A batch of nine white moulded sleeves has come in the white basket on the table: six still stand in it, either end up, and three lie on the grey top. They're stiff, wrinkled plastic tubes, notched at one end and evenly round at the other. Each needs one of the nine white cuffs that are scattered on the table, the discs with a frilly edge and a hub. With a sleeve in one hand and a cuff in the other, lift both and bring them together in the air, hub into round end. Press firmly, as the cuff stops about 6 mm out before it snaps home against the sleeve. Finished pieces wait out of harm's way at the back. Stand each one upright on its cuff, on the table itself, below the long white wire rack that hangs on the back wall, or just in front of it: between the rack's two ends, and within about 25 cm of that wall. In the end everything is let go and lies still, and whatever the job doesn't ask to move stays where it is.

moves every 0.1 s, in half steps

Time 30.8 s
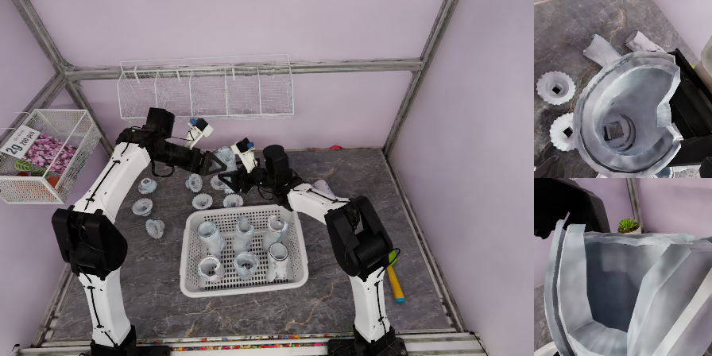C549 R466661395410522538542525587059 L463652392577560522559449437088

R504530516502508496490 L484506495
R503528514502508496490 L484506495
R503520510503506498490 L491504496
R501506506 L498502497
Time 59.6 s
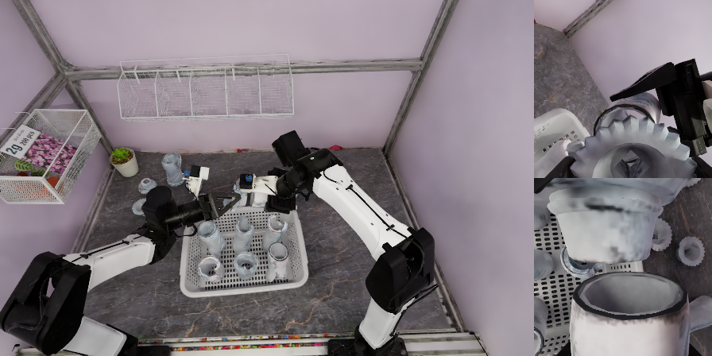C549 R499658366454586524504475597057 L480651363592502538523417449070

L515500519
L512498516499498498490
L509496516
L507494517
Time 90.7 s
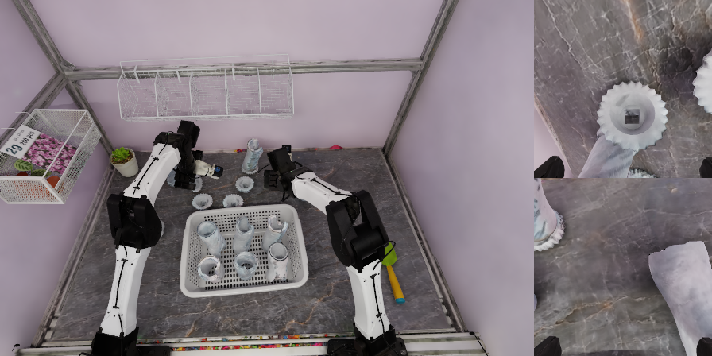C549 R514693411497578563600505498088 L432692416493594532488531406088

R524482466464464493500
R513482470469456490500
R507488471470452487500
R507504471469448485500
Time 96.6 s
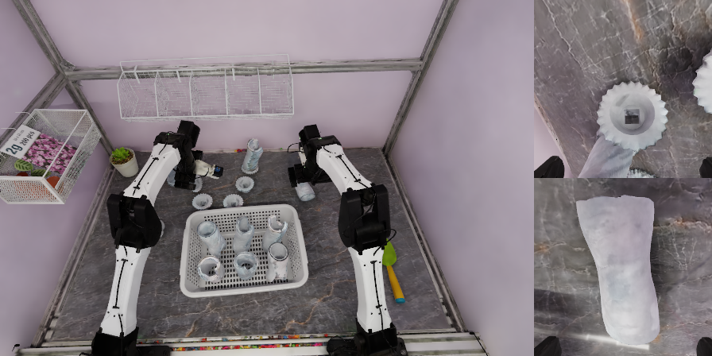C549 R533692408495596527598500518088 L432692416493594532488531406088

R500506500 L514504476489502485500
R500506500 L521506456479504475500
R500504500 L525506438472504467500
R500504500 L524494433471502461500
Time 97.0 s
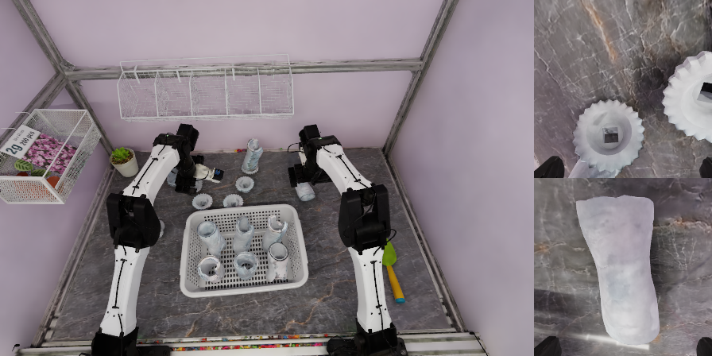C549 R533692408495596527598500518088 L435696410503597522489522403088

R500506500 L523488432471502461500
R498504501 L521478451481502470500
R498504501 L521478456481502471500
R497504499 L520480459481502471500
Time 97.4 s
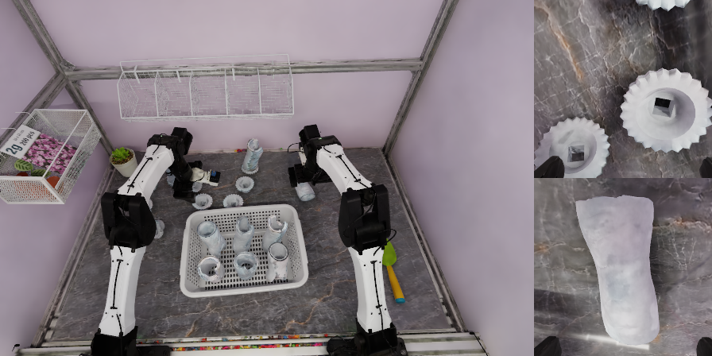C549 R534692408495596527598500518088 L437697403517598511492512401088

R498504501 L519482460481502471500
R498504501 L513484470486502480500
L510488473486502480500
L511494475486502480500
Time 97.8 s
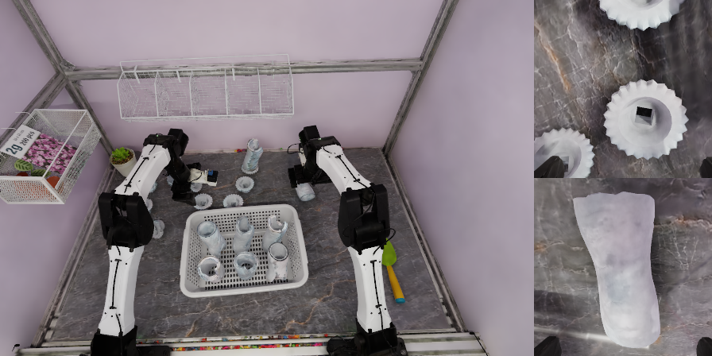C549 R534694408495596526598500518088 L438697400526596505493507400088

R498496501 L511498475484502479500
R498494501 L506502485487500482500
R498496501 L501510493490500487500
R498494501 L502518495491500492500
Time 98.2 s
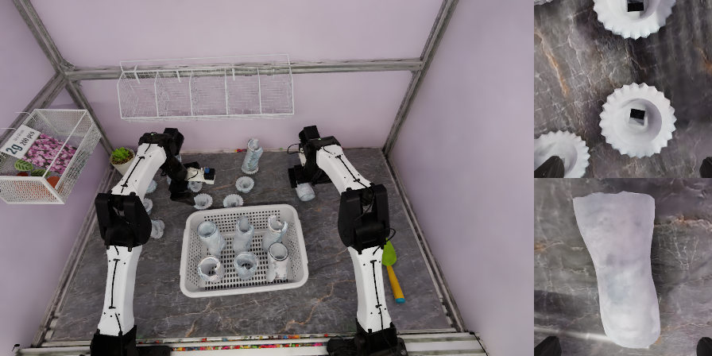C549 R534694408495596526598500518088 L438695399532595503494505400088

R498494501 L503522494490502494500
R500496500 L506518494491502496500
R500496500 L505514493493502495500
R500496500 L504514491493500495500
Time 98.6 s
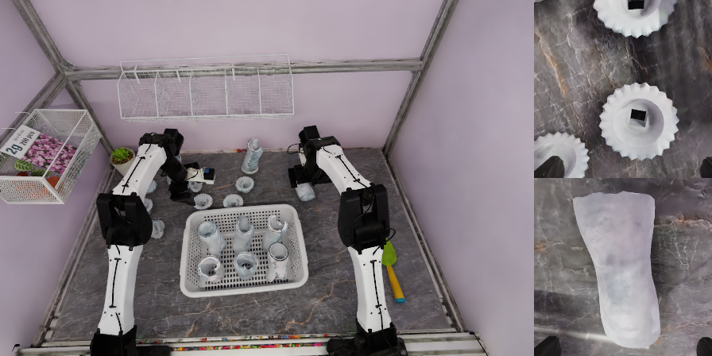C549 R534694408495596526598500518088 L438696400533594502494504400088

R500496500 L504514491493500495500
R500496500 L502514492492500498500
R498496501 L501514493493500499500
R500496500 L500510496
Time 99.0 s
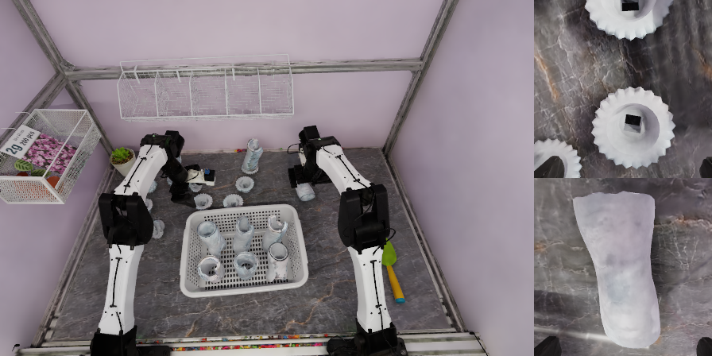C549 R534694408495596526598500518088 L438698398534594498494501400088

R500496500
R500496500 L499492503
R498496501 L499492503
L499492503
R500496500 L499494503
L499494503
L499494503
L499494503
L499494503
L499494503
R499510503496498498500 L502494515512500498500
R498522505491494496500 L502492529520500495500
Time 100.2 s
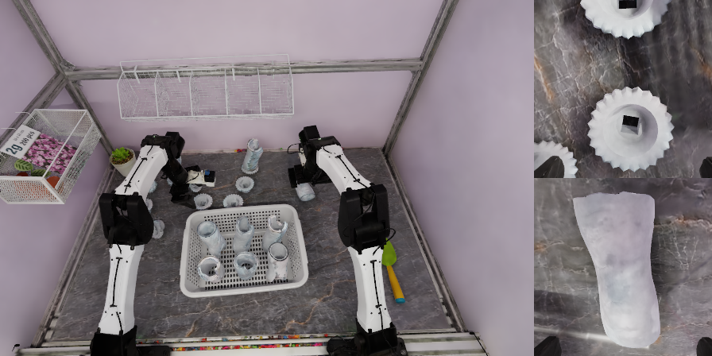C549 R533693408495596527598500518088 L438699398534594498494500400088

R498548522489494497500 L502500520519498496500
R498578529486494496500 L502496515517498497500
R501592518482496496500 L502492508512498498500
R503590510484498495500 L508502502506498499500
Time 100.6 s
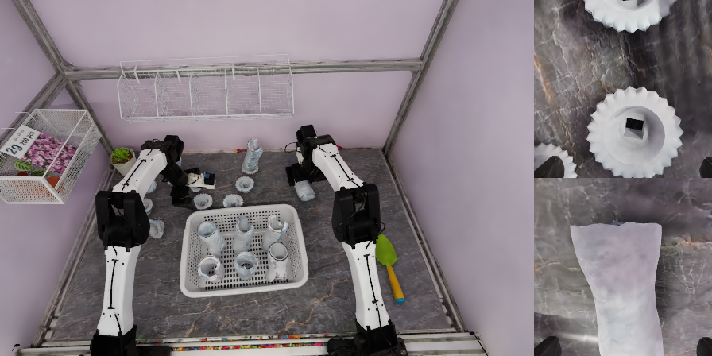C549 R532699413495597524598500520088 L438702399535594502494504400088

R503572510489498497500 L512512498500500500500
R500556512 L515518489494500501500
R501548513 L515516489494500501500
R500546509 L516522491493498499500
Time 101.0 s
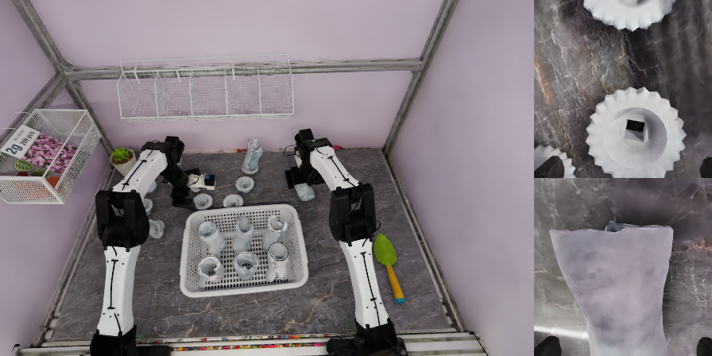C549 R532704414496597522598500520088 L438702399535594502494504400088

R501544506 L518526492494500501500
R502542503 L521532493491500500500
R503544501 L523536492491500500500
R503546498493500499500 L521538493491498500500
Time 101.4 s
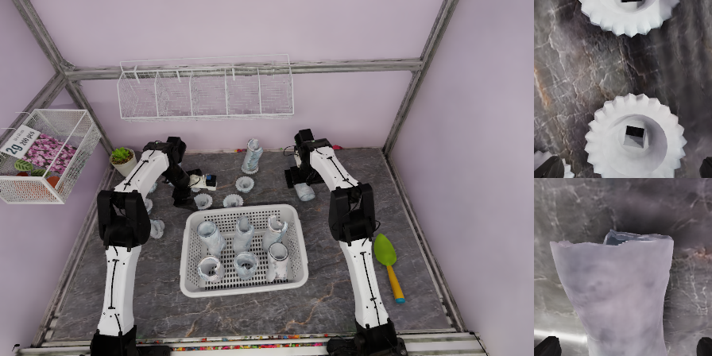C549 R532705416495597524598500520088 L439703399535594501493504400088

R504548495492500498500 L518538492491498500500
R505546493490500499500 L518538492491498500500
R505544493492500498500 L517536490491500500500
R503542494492500498500 L515536489491500500500
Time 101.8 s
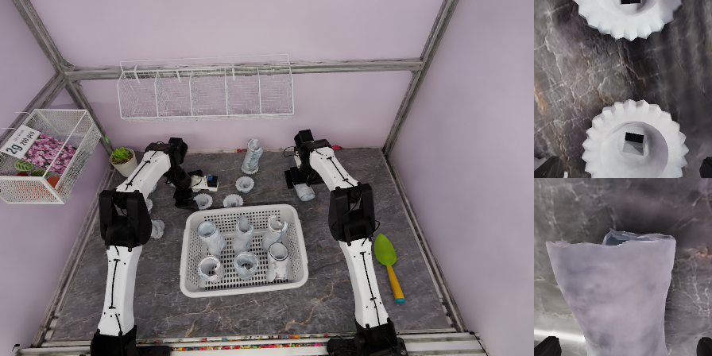C549 R532706416495597524598500520088 L440704398535594500493503400088

R503540494492500498500 L515532489491500500500
R505538493492500498500 L513530490492500502500
R504526495495500498460 L513530490492500502460
R503508498497500499460 L513530490494500501460
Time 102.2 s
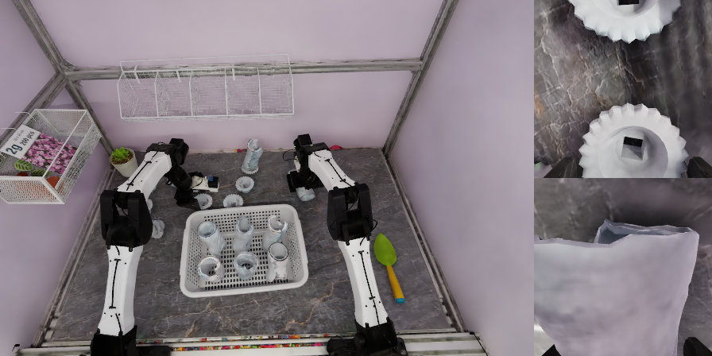C549 R532711415496598520598500520063 L440705398535594500493502400061

R502498499500500500460 L509526492494498501460
R502498499500500500460 L508528493494498501460
R502498499500500500460 L505522502498500501460
R502498499500500500460 L505522513504500500478
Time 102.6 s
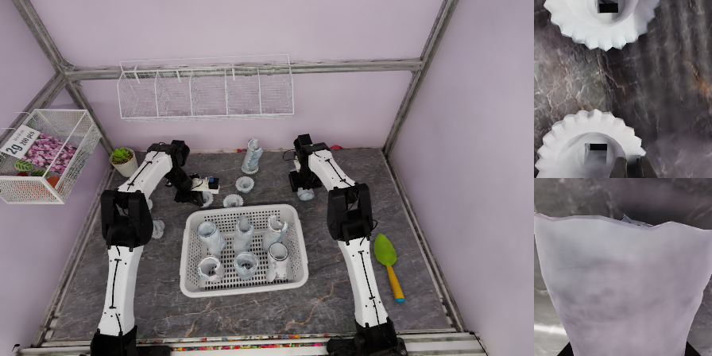C549 R532711415496598520598500520056 L441705394535593494494496400003

L503524521508502502495
L503524521508500502500
L502524520508500502500
L502524520508500502500
L502524520508502502500
L502524520508502502500
L502524520508502502500
L502524520508502502500
L502524520508502502500
L502524520508502502500
L502524520508502502500
L502522520508502502500
L502524520508502502500
L502524520508502502500
L502524520508502502500
L502522520508502502500
L502524520508502502500
L500498509506500503500
L501472497505500504500
L500468504505492504540
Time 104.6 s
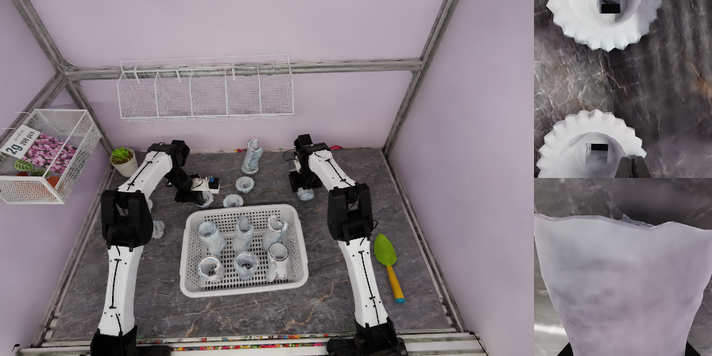C549 R532711415496598520598500520056 L441705395536593494495496400006

L499466510506484506540
L496456514507472508540
L491446517506460510540
L487438517507454512540
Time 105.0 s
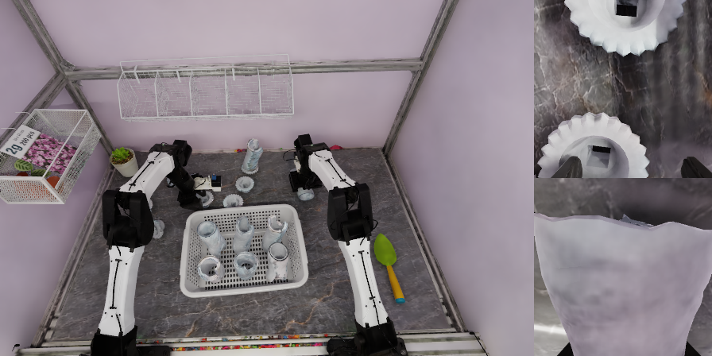C549 R532711415496598520598500520056 L442705395534594496507494400073

L487430517510450513525
L486432515511450512508
L487436514510450513500
L487442514509454511500
